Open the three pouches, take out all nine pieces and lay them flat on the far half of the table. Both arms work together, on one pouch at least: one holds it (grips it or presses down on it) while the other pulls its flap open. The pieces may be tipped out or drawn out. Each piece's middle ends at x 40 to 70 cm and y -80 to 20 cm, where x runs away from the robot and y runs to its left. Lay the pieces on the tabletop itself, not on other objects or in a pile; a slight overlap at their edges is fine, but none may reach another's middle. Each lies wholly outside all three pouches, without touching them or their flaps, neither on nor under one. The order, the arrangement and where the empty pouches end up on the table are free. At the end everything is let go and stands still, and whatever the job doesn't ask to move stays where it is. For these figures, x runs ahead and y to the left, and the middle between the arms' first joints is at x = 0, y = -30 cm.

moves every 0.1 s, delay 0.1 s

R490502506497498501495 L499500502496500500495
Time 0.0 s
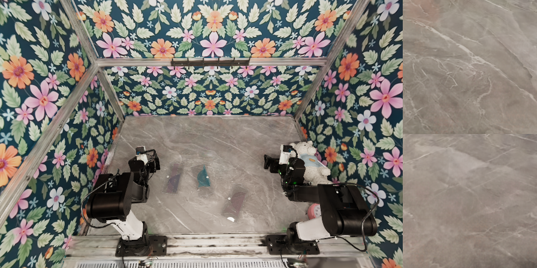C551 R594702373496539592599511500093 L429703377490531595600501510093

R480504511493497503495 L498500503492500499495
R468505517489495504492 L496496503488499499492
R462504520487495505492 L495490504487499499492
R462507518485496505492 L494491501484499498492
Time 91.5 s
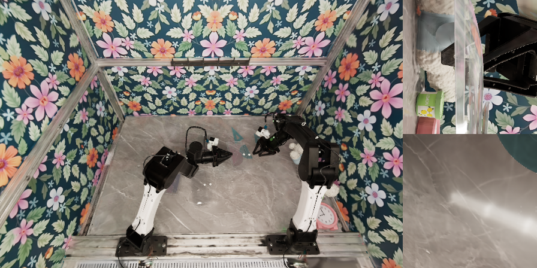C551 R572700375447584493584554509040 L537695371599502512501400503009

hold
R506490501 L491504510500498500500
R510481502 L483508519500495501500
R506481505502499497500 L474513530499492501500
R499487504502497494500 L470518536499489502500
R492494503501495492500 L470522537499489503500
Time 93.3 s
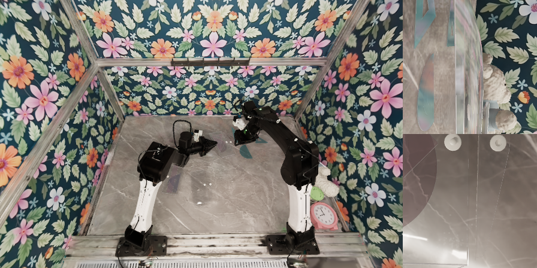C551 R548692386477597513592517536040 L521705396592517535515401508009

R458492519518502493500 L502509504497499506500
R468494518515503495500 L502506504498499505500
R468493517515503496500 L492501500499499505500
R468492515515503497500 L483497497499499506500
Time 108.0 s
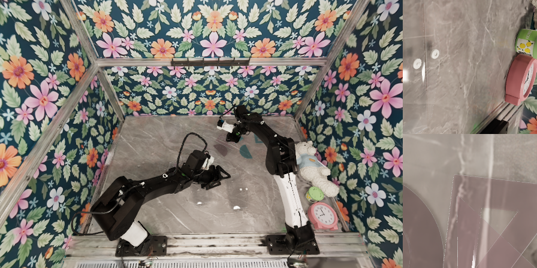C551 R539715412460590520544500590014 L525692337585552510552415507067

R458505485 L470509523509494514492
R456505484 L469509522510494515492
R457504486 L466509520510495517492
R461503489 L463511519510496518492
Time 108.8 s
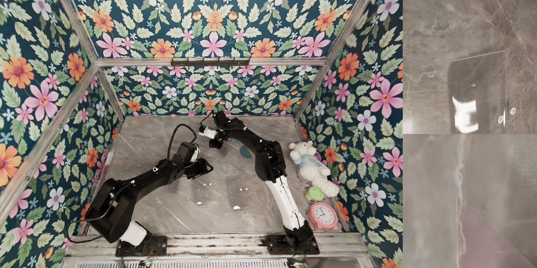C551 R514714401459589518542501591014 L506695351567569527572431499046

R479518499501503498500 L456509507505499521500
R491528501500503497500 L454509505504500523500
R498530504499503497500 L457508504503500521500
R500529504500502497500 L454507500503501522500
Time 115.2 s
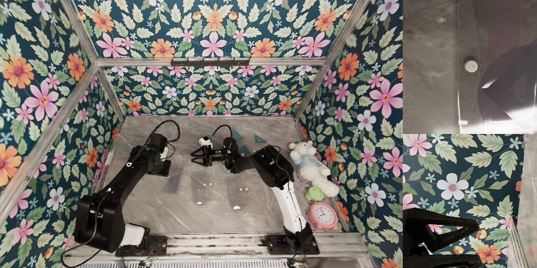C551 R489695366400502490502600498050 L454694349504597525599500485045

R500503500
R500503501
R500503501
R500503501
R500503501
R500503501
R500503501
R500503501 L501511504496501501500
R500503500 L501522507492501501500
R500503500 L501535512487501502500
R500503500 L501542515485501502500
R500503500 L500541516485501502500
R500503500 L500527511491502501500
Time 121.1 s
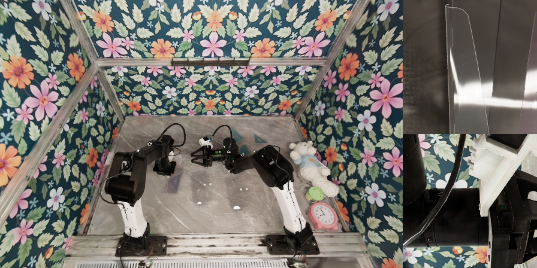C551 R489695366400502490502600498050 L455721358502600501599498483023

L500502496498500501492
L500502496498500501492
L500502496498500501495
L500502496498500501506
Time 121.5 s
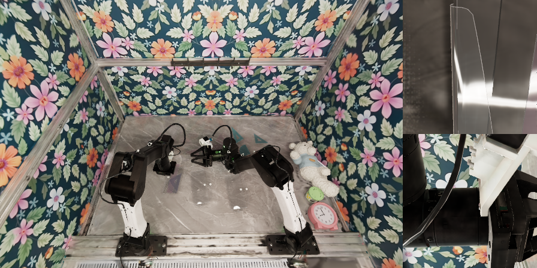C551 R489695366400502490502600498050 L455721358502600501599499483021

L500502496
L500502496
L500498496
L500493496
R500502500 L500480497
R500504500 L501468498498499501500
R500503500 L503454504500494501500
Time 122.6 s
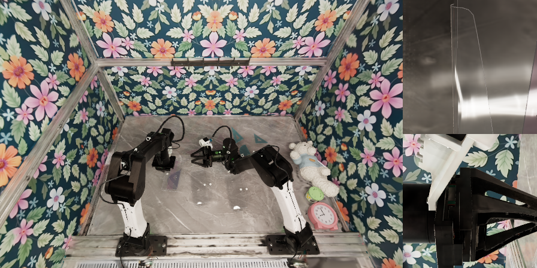C551 R489697366400503490503600497050 L455710358500600494600499490021

L508446514505483500500
L507453512505485500500
L506462507503486500500
R491499499 L505472505503490500500
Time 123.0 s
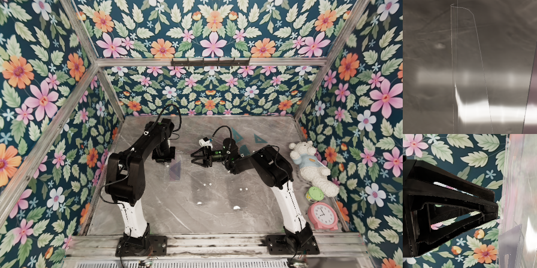C551 R489697366400502490503600497050 L457698362500600496600500504021

R483499498 L505478505504493500500
R483499498 L504482505505496499500
R482498501 L504483508506497499500
R484497505 L504483510507498499500
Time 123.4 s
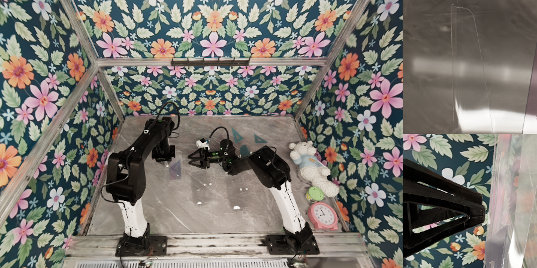C551 R485697364401502488502600498050 L457696361500600493600501510021

R484498507 L505483510507498499500
R485499505 L504485509507499499500
R487501504 L503488506505500499500
R491501505 L501491503504500500500
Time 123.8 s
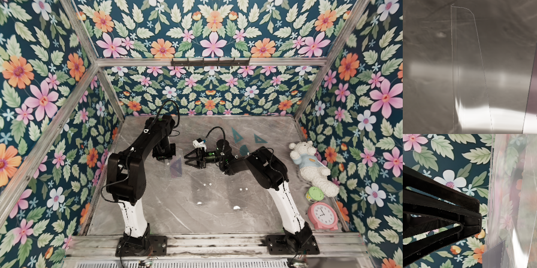C551 R481696364401502488502600499050 L458695362500600496599500511021

R492500506 L500492503504500500500
R491500506 L500493502503500500500
R489499505 L500495502
R489499504 L500498502
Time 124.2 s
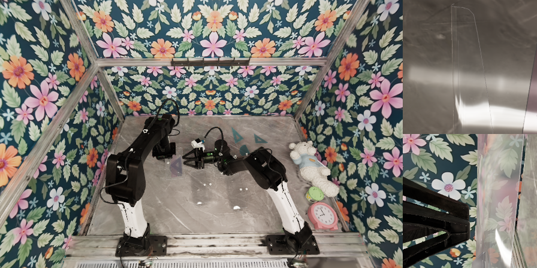C551 R479697364401502489502600499050 L458693363500600498599500511021

R492499504499502499495
R496500505499502499495
R497500506499502499492
R498499506500502500492
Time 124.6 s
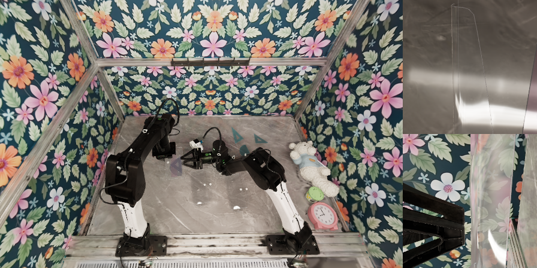C551 R477697363401502489502600498045 L458692363500600499599500511021

R498499506500502500492
R498499505500501500492
R499500503500501499492
R500500502500500499492
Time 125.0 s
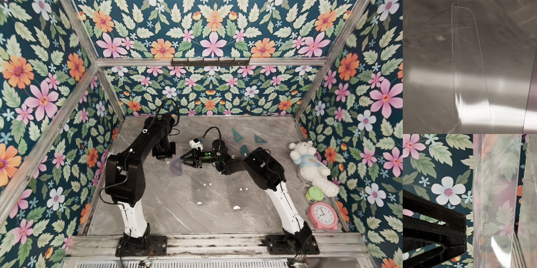C551 R476697364401502490502600498033 L458692363500600499599500511021

R500500501500500500492
R500499500500500500492
R500498500501500501492
R501498500500500501492
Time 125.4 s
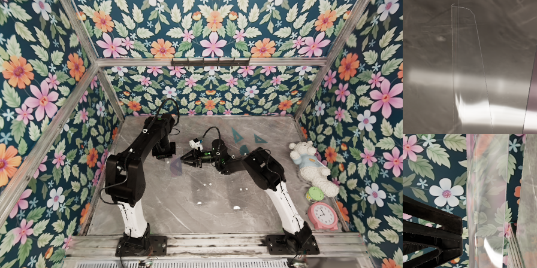C551 R476697365401503490503600498021 L458692363500600499599500511021

R501498500500500501492
R500499500500500500493
R500499500500500500495
R501498500500500500495
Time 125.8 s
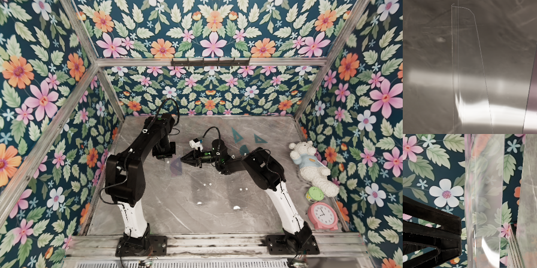C551 R476697365401503490503600498010 L458692363500600499599500511021

R501498500500500500495
R500498500500500500495
R500499500500500500506
hold
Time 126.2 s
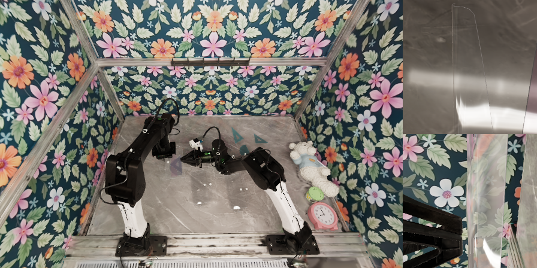C551 R476697365401503490503600498008 L458692363500600499599500511021

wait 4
L500500499500500495500
L499500499501500491500
L499499499502500483500
L499498498503501477500
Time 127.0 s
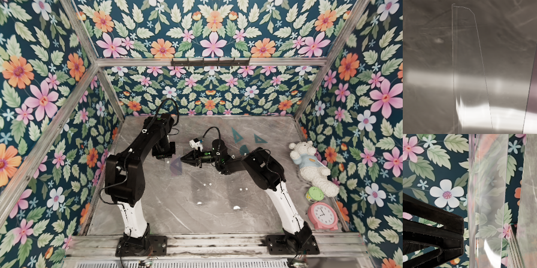C551 R476697365400503490503600498009 L458693364503600499599497512021

L499495498504501473500
L499494498504501472500
L499494498504501472500
L499494498504501472500
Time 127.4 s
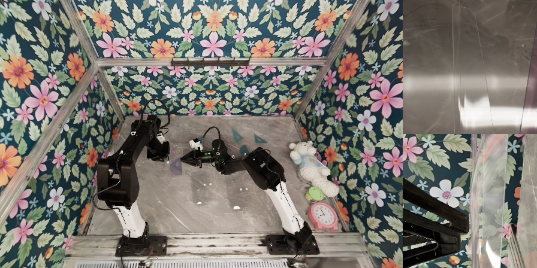C551 R476697365401503490503600497008 L457693363529596501595471512021

L500494498504501475500
L500495498504501479500
L500495498504501486520
L501496498503501491520
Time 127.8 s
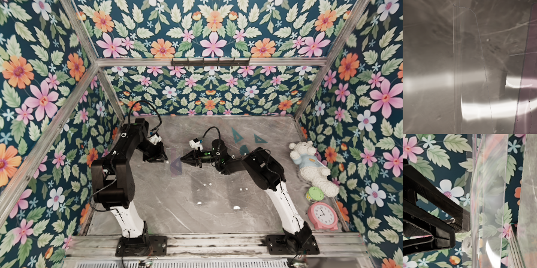C551 R476697365401503490503600497008 L456693363549587504586451512024

L502496498502501494513
L504496497502501495500
L504497497501501496500
L504497497501500496500
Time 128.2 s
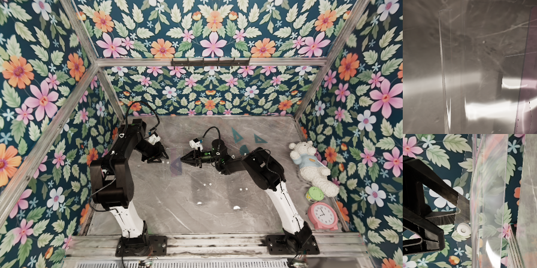C551 R476697365401503490503600497008 L455693364551586505585449511040

L500503496501500496500
L496510496500500497500
L487512497
L478511499
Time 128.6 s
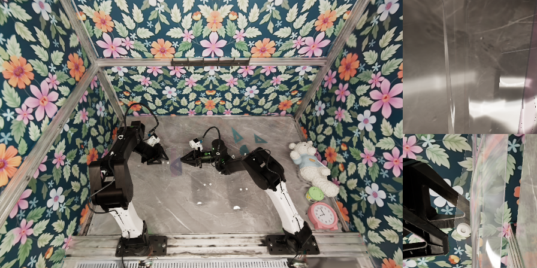C551 R476697365401503490503600497008 L455694362554584505583446511040

L480508500
L483513498
L487516496497502500500
L489518495496502500500
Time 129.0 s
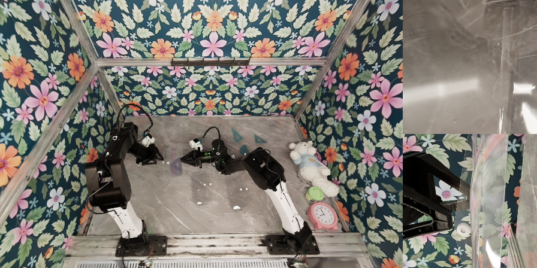C551 R476697365401503490503600497008 L449694363554584509583445509040

L488518495496501500500
L490517495496501500500
L491515496496500500500
L491514497496500500500
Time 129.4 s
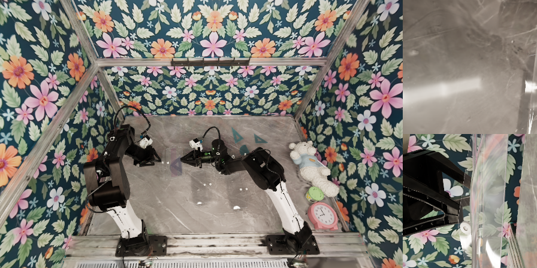C551 R476697365401503490503600497008 L446696362555583508583445508040

L491514497496500500500
L490513497496501500500
L490513497495501500500
L493512497495501500500
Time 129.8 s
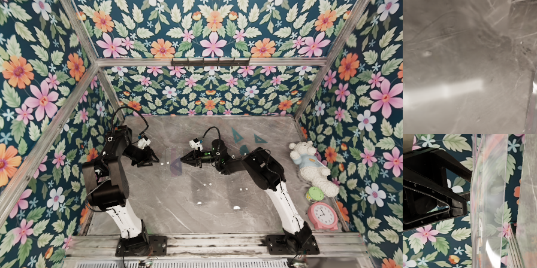C551 R476697365401503490503600497008 L443697362555583509583445508040

L496510497495500500500
L497507497496500500500
L498507497496500500500
L498507497496500500500
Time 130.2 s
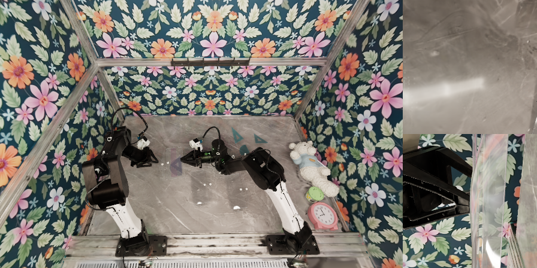C551 R476697365401503490503600498008 L442698362555583508583445508040

L498507497496500500500
L498506497496500500500
L498505498497500501500
L498502499
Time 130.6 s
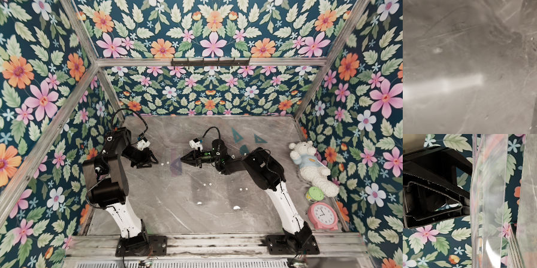C551 R476697365401503490503600498008 L442699361555583506582444509040

hold
hold
hold
hold
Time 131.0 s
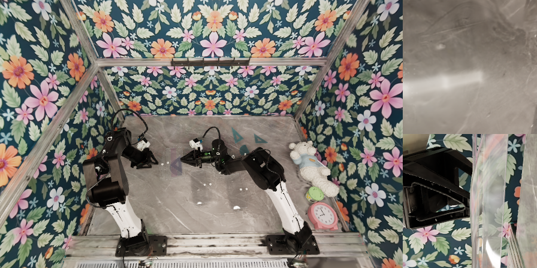C551 R476697365401503490503600498008 L442700361555583505583445510040

hold
hold
hold
hold
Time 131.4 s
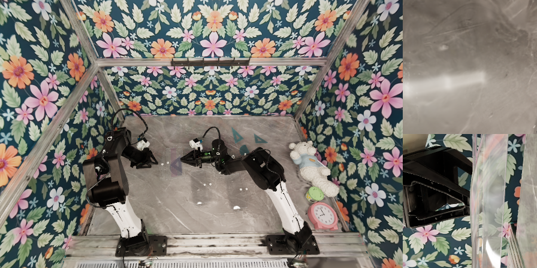C551 R476697365401503490503600498008 L442700361554584505583445510040

R505505512500504499500 L496491500
R509510525500508498500 L492483500
R512516535500511497500 L489479498502499502540
R515522545499514496500 L488480493502499504540
R516527550499516495500 L490481488503500506533
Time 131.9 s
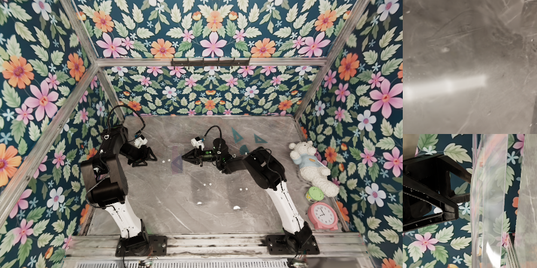C551 R478697369400503496503600499008 L439696362553584507584446510069

R512531540497513495500 L492480490504500506514
R507542537495513491500 L490478490509499510507
R504546538494513489500 L488480488512498514500
R502542533495511489500 L489485488511498513500
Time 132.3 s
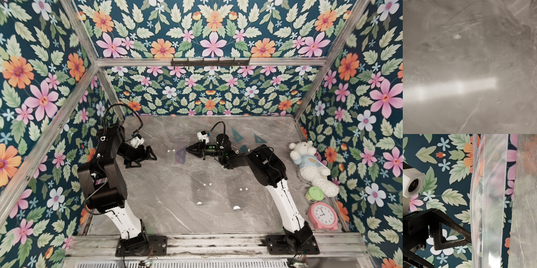C551 R481699382401505509505600501008 L436691359548587510587452508092

R496540525494508483500 L486486489512497515500
R489540516492505477500 L482488491514495517500
R487534509491503472500 L479488489515493520500
R490529504491502469500 L477484489518491521500
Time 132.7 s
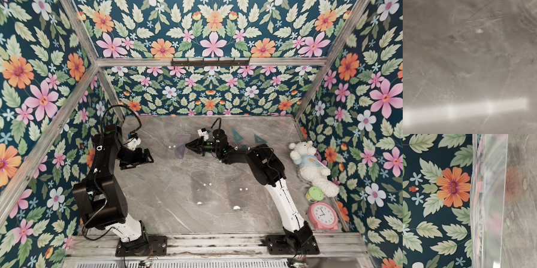C551 R480702390403518517518598499008 L433687354534592520593464504092

R492524496490501467500 L475482491519490521500
R494516493490500466500 L474483492519489521500
R497510492491500470500 L474484493519488520500
R501511491491500473500 L474484493520487520500
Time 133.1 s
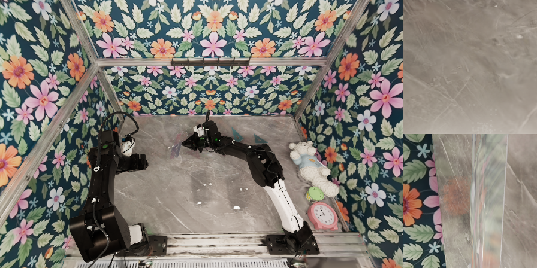C551 R476701393412543519543590495008 L428681348514592537598482506092

R506525489490500479500 L476485496519488517500
R508537488489500484500 L478485499517489514500
R508546488489499487500 L483489504512492509500
R505543490490499490500 L488494506509494506500
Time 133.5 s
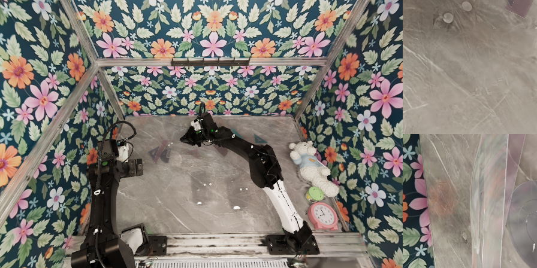C551 R475695393418554518554584494008 L423678344497586550599496513092

R511534491493499493500 L492496507506496503500
R518526492494499495500 L495497506506497502500
R530515491496499497500 L496496506506497502500
R534500490 L496496506506497502500
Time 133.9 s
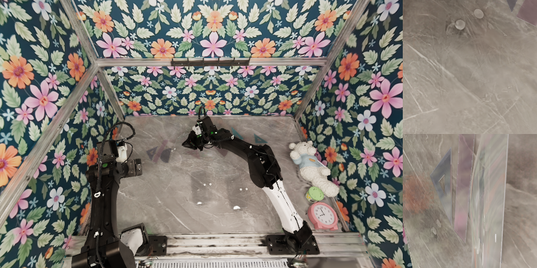C551 R479704389422561514560579489008 L422678345494585552599498515092

R535479496501500503500 L497496505505498502500
R524474500502500504500 L498496504503499501500
R517475499503498506500 L499498503
R512480496502497506500
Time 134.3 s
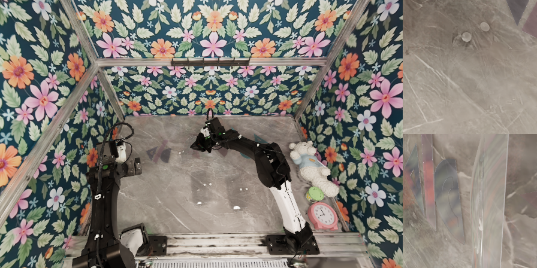C551 R489703388423563515561578486008 L421677346491583555598499517092

R513485493500497505500
R512484495500498505500
R511483497501498505500
R510482497501498505500
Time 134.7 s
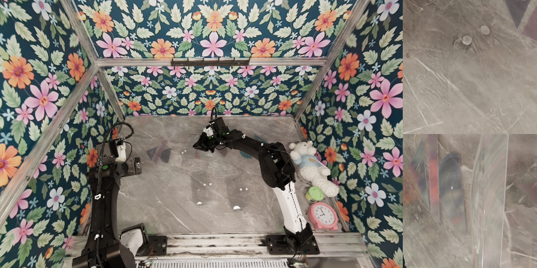C551 R492702387422561514560579487008 L421677346491583556598499517092

R509483496501498504500
R509484496501498504500
R509485496501498504500
R506487496501498504500
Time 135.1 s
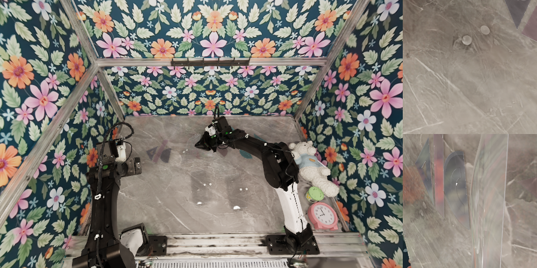C551 R495700387421560514558580488008 L421677346491583556598499517092

R504489497501498503500
R502489497500498503500
R502490497500499503500
R502490497500499503500
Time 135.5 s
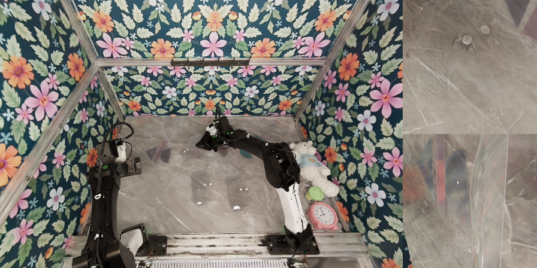C551 R496699387421559515558581488008 L421677346491583555598499517092

R502490497500499503500
R502490498
R501493500
R501497500
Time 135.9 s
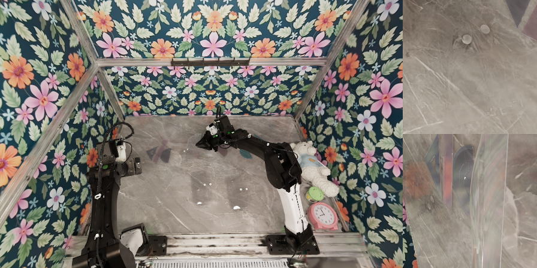C551 R496697386419557514556582489008 L421677346491583555598499517092

hold
R500503499
R500503499
R500502500
